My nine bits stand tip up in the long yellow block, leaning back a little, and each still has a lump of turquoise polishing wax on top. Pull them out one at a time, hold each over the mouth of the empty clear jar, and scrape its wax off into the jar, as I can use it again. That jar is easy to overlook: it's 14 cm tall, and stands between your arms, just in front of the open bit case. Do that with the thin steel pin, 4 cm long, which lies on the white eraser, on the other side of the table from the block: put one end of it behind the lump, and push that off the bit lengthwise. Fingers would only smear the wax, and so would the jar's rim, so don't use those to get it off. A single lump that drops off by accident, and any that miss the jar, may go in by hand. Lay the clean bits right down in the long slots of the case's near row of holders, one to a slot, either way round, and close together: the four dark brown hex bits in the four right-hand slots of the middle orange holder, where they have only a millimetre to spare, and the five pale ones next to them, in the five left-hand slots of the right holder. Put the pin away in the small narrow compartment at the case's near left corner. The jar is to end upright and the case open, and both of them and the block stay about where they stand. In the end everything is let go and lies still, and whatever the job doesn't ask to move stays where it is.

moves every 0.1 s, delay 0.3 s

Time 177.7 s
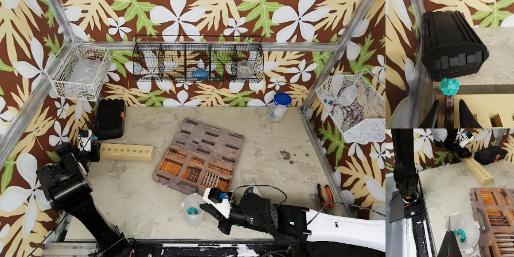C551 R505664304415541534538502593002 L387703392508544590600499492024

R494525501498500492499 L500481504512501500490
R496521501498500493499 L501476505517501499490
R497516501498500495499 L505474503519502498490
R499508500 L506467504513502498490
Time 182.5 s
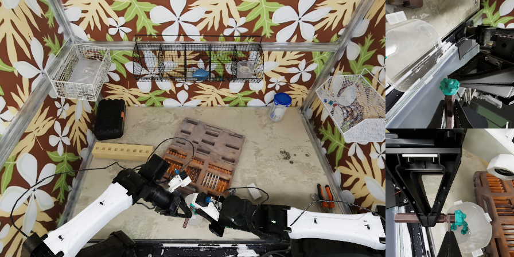C551 R502678305423556531538500593002 L497676300575559470556419480011

R501503505500502499499
R503502509500503499499
R504501512500504499499
R506501516500505499499
R507501518501506499499
R507501519501507499499
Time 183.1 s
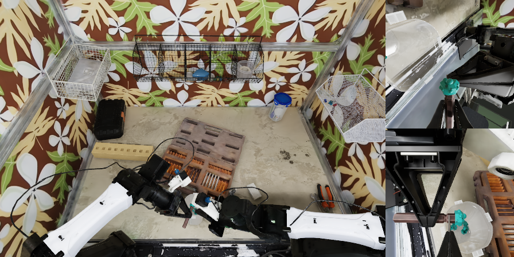C551 R502678305423556531538500593002 L497676300575559470556420480011

R508501521502508499499
R508500522502508499499 L500498498
R507500519502508499499 L500498497
R505500512502505499499
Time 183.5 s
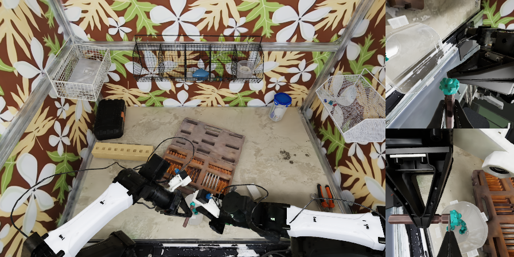C551 R503678307424556531539502592002 L497677301575560471556420479011

R504493505502503502499 L498499509501501499490
R505487504503503504499 L496499518502502500490
R504482499503501505499 L494497541501501501490
R503479494503499506499 L492494561501500503490
